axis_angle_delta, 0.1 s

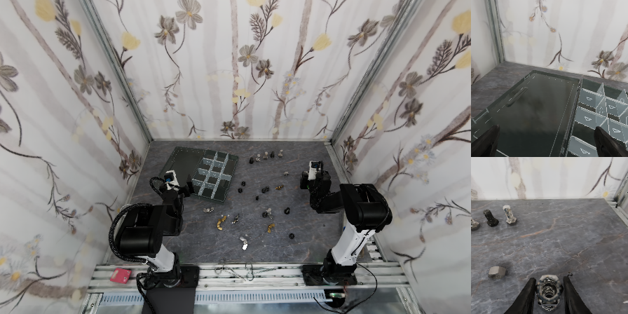R 446 -312 71, 92 -3 -39, -3 -100 0, 26. L 377 323 132, 98 10 -16, 12 -98 12, 93. Camera -125 80 907, 63 -2 -77, -1 -100 2

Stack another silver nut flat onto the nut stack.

right position: -0.1 0.1 -0.3; rotation: 0.04 -0.55 0.83 0.4; gripper: 0.0
left position: 0.0 0.0 0.0
